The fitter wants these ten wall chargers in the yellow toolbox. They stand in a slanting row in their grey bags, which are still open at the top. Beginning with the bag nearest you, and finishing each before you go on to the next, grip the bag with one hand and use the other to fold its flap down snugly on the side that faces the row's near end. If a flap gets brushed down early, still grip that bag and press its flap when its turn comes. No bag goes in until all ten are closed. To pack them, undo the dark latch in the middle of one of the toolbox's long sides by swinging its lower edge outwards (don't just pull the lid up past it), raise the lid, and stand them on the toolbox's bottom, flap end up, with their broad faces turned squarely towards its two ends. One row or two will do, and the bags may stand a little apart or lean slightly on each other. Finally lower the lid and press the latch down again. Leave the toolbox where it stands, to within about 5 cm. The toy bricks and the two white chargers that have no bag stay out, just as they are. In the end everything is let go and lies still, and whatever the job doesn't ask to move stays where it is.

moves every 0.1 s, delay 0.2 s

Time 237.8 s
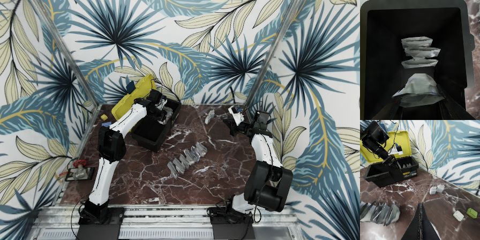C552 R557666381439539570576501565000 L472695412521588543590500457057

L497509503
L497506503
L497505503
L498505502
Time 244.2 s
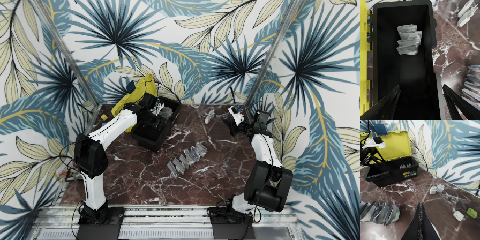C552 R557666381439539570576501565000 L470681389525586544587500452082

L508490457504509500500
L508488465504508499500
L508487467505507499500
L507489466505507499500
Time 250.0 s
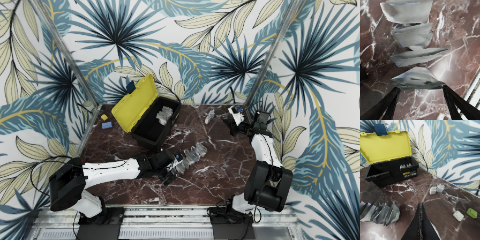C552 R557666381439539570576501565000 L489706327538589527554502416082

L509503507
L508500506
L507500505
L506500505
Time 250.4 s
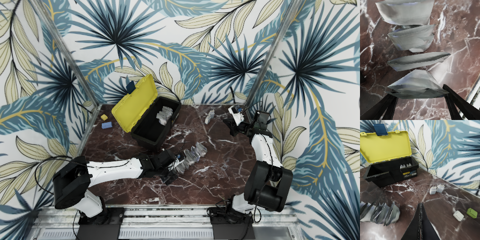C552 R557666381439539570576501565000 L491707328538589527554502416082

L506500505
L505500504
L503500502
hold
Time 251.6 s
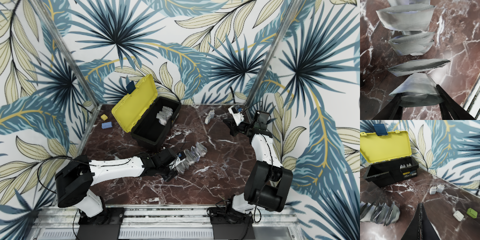C552 R557666381439539570576501565000 L493707329540588525554500416056

L496489497
L491478494
L486457501502500497490
L481438509505500493490
L480428519507499491490
L478429520506500492490
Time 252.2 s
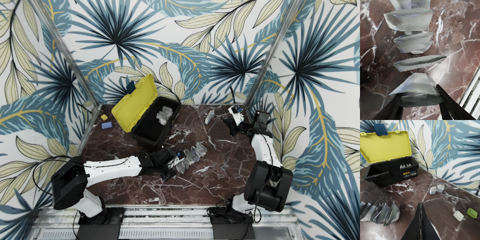C552 R557666381439539570576501565000 L490701329540588526554500416056

L479439523504498496490
L478446525501497498490
L478454531500494500490
L479460536498492501490
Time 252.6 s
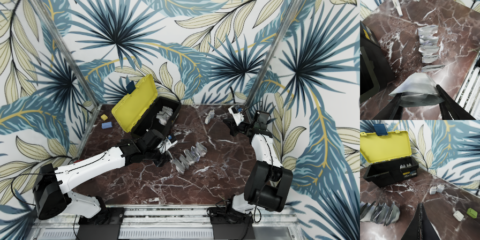C552 R557666381439539570576501565000 L486678340548580535558501419056

L481478536496491503490
L483492534495491504490
L483500529495492504490
L484502530496492503490
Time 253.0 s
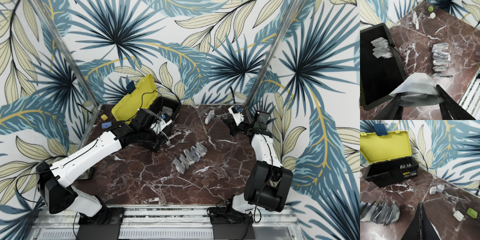C552 R557666381439539570576501565000 L480663357545578543568501427056

L485501533497491501490
L486501536498491500490
L491502524499493500490
L491502524499493500490
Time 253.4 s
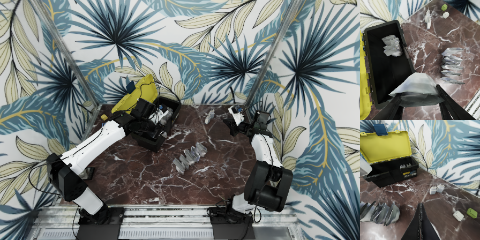C552 R557666381439539570576501565000 L476664368539580545574501433056

L490501528499492500490
L489499538499489500490
L489501529499491500490
L488503526498490500490
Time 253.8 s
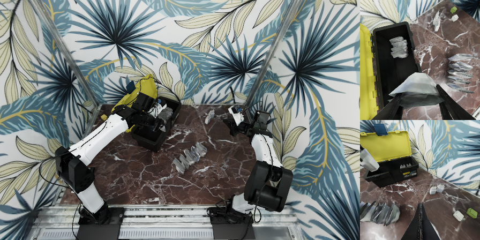C552 R557666381439539570576501565000 L474664379536580547578501438056

L487503527498490500490
L486501538499488500490
L487503528499489501490
L487512525497490502490
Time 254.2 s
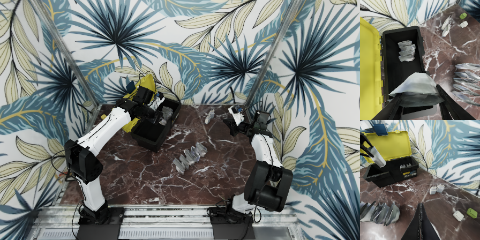C552 R557666381439539570576501565000 L472664390533580550583500445057

L488518523496490502490
L490517524497491502490
L490529519495492503490
L492537511494493503490
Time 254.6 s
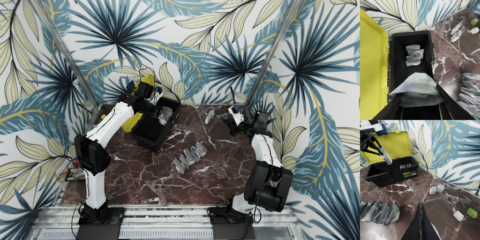C552 R557666381439539570576501565000 L470667400529581552587500451057

L496538508494495503490
L498541507494496503490
L498542507495496503490
L498541505495496503490
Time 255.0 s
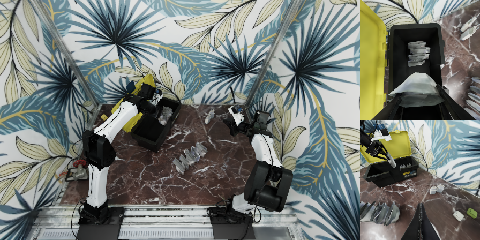C552 R557666381439539570576501565000 L468677405525584548589500455057

L497536504496497502490
L498523503498497501490
L498519504499497501490
L499517504500497501490
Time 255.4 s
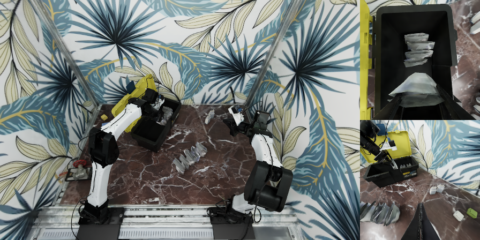C552 R557666381439539570576501565000 L469688406522587544590500456057

L499520504499497501490
L498521502498497501490
L498520502498497502490
L498519501498497502490
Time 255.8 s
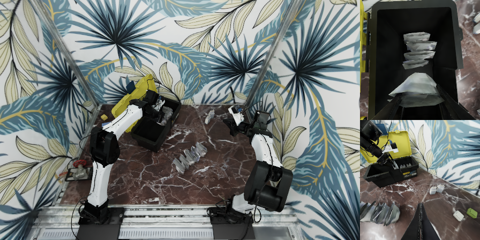C552 R557666381439539570576501565000 L469691407522587544590499456057

L498518501498497501490
L498518501499497501490
L497515500499498501490
L497512500499498501490
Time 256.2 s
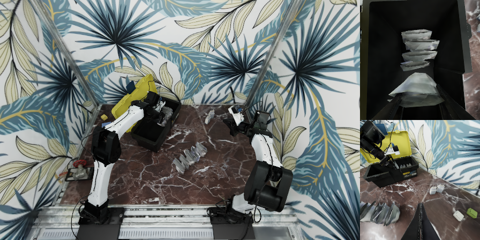C552 R557666381439539570576501565000 L470695408522587544590499456057

L497509500499498501490
L497509499499498501490
L497509499498498502490
L497509499498498502490
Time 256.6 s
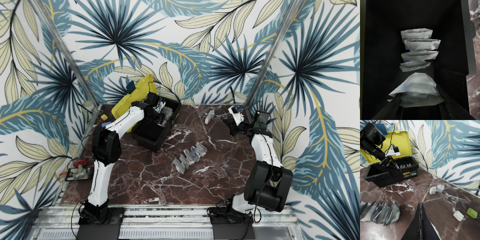C552 R557666381439539570576501565000 L470696408522587544590499456057

L497508498498498502490
L498504498
L498501498
L499501498
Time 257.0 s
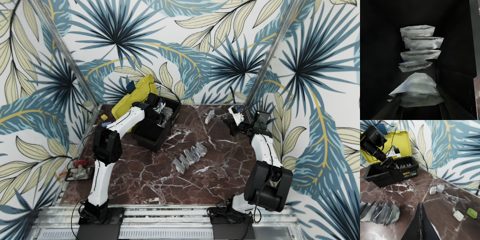C552 R557666381439539570576501565000 L469698409521588543590500457057

L500501498
L500501498
L500501498
hold
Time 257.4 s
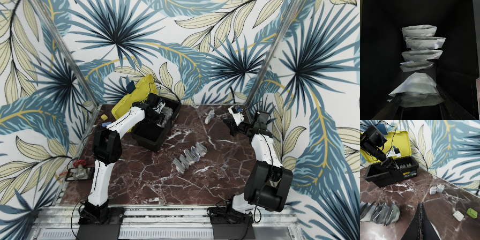C552 R557666381439539570576501565000 L469698409520588543591500458057

hold
hold
hold
L502504504
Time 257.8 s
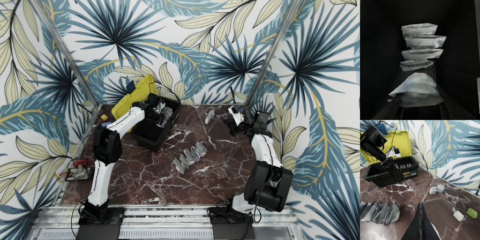C552 R557666381439539570576501565000 L469698408519588543591500458057

L504509507
L504509508
L504507510
L504501511503500498490
L505498512504500498490
L506496512504500498490
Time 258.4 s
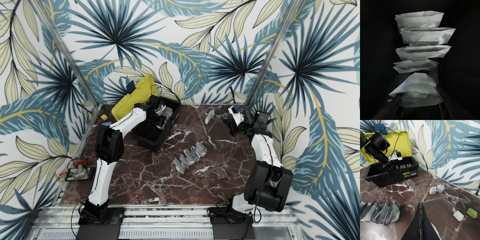C552 R557666381439539570576501565000 L469704408518590540591500458057

L506498512504500498490
L506498513504500498490
L505498512504500498490
L506497513504500498490
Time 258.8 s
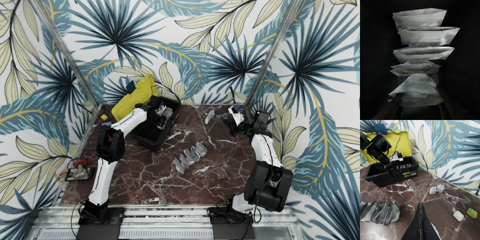C552 R557666381439539570576501565000 L469706409518590540591500458057

L505498512504500498490
L505498511504500498490
L504498509503500498490
L505498508503500498490
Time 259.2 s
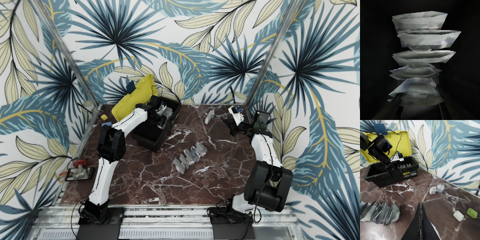C552 R557666381439539570576501565000 L470706411518590541591500458057

L504498509503500498490
L504498508503500498490
L504498508503500498490
L503498505
L502498503
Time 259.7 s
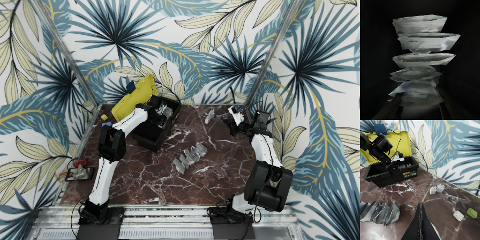C552 R557666381439539570576501565000 L470706412519589542591500458057

L501498501
L501498500
L500498499
hold
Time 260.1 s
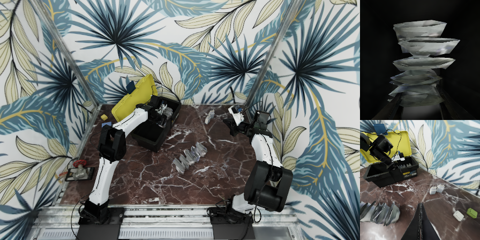C552 R557666381439539570576501565000 L471706413520588543591500458057

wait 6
L500499499500500500518
L500499499500500500518
L500499499500500500515
hold
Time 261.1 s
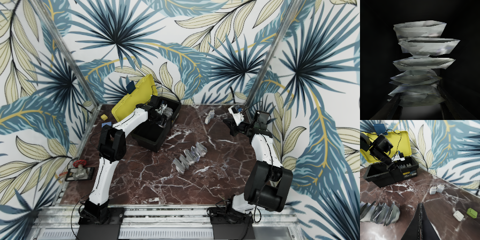C552 R557666381439539570576501565000 L471706413520588543591500458066

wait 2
L499482497
L498466495
L496446491502500500500
L495430488504500499500
L494425480506501498508
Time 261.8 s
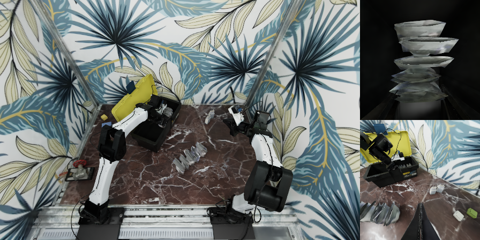C552 R557666381439539570576501565000 L471704412519588542591500458074

L494425475507501497508
L498444465505503498506
L501466457501505500500
L505487461499505501500
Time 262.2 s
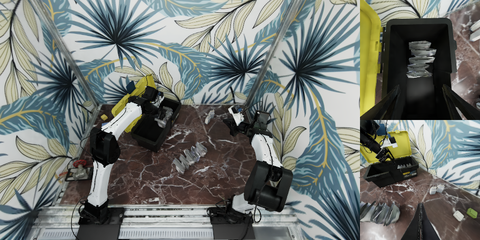C552 R557666381439539570576501565000 L468679407523583550591500458082

L512497461498507501500
L514500460499508501500
L514498458500508501500
L516492457502509500500
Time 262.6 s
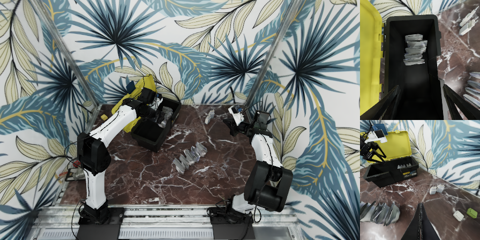C552 R557666381439539570576501565000 L469678395524585547589500455083

L516490459503509499500
L515491459503509499500
L511493473502506500500
L511495473502506500500
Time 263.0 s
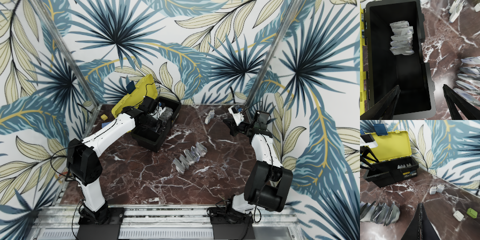C552 R557666381439539570576501565000 L472678380526586543585500447083

L511497469501506500500
L512500458500508501500
L510495470501506500500
L509494471502505500500
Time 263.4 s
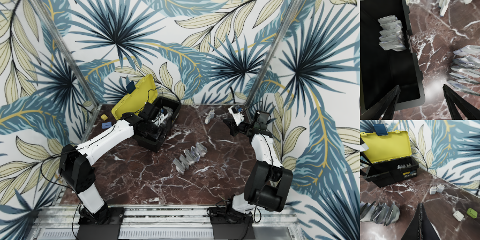C552 R557666381439539570576501565000 L475679370529587540581500441083

L508498469501505500500
L510501459500506501500
L508498470501504501500
L507498472502504501500
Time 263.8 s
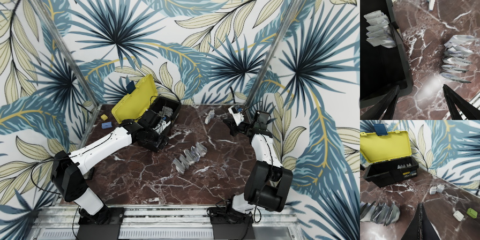C552 R557666381439539570576501565000 L478679358532587537576499435083

L506501469501503501500
L507504461500505502500
L509507459500506501500
L508511462501505501500
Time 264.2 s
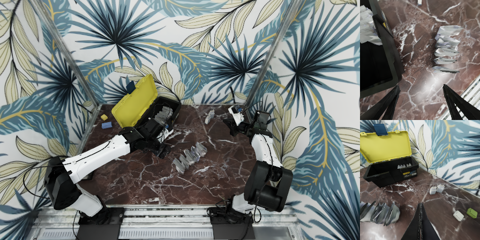C552 R557666381439539570576501565000 L482679345535587534571499430083

L507516465501504502500
L508519471501503501500
L508518478502502500500
L506516484
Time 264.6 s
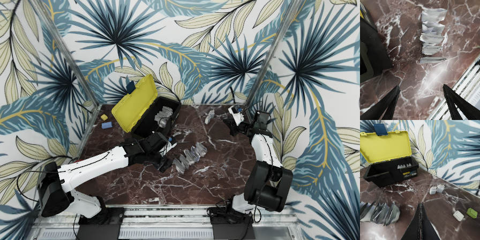C552 R557666381439539570576501565000 L484684333536589530566499425083

L506512488503501499500
L506506493503500499500
L507504498503500499500
L507504502503500499500
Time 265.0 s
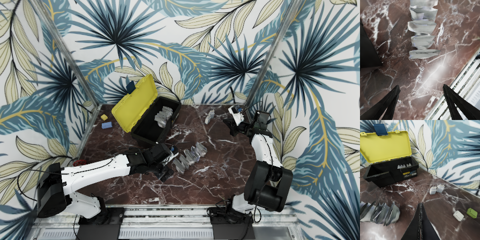C552 R557666381439539570576501565000 L485691326536589528564498423083

L506507503
L505510503
L505512503
L505514502501500503500
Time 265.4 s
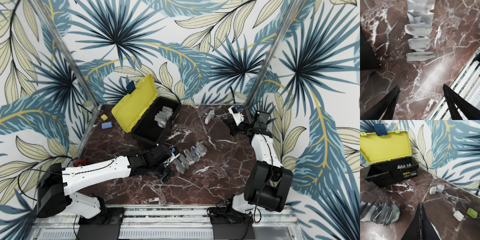C552 R557666381439539570576501565000 L488691326539588529563498423083

L505514502501500503500
L503511501
L501509501
L500507501
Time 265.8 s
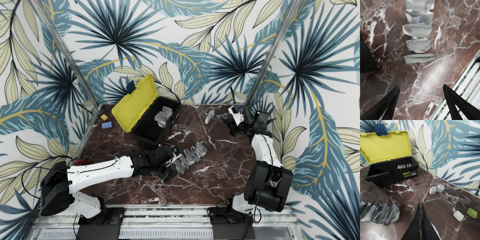C552 R557666381439539570576501565000 L489693326538588529563498422083

L499507500
L499507500501500503500
L498507500501500503500
L498506500
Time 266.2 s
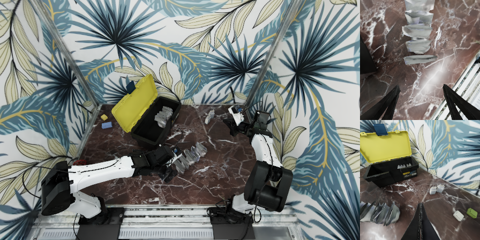C552 R557666381439539570576501565000 L490693326539587529563498422083

L498504500
hold
hold
hold
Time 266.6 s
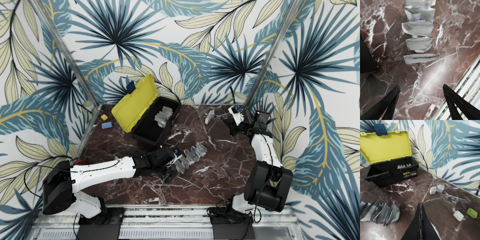C552 R557666381439539570576501565000 L489695326537588530563500423083

hold
L509510507
L517517513
L520519516
L521512518
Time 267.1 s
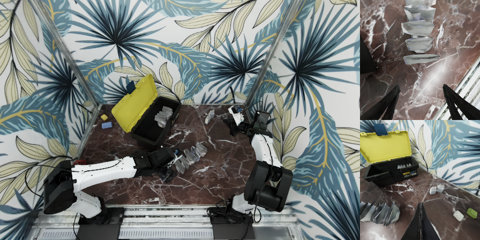C552 R557666381439539570576501565000 L490699327535589529563500423083

L522501519503500495500
L522497519503500494500
L518497517503500495500
L515497515502500496500
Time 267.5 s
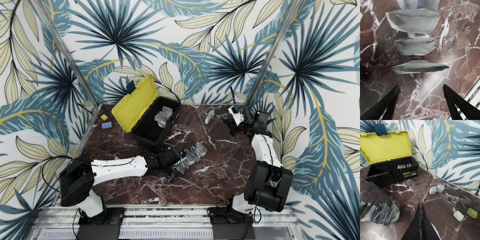C552 R557666381439539570576501565000 L494705329533590528563501422083

L511495512502501497500
L510494512502501497500
L509495512501501497500
L510497513
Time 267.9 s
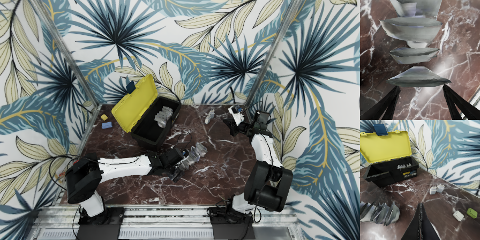C552 R557666381439539570576501565000 L498707331535589529563501422083

L510498512
L510497510
L509494508
L508492508501500497500
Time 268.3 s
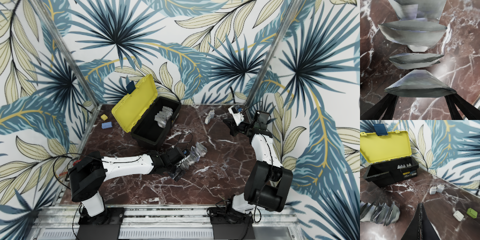C552 R557666381439539570576501565000 L499709333534589529563501422083

L507492507501500497500
L506492507
L505493506
L505493506
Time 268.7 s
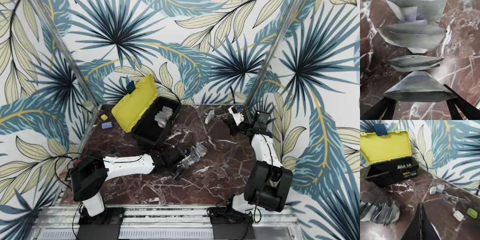C552 R557666381439539570576501565000 L500709333535589530563501422083

L504494505
L502497503
hold
hold
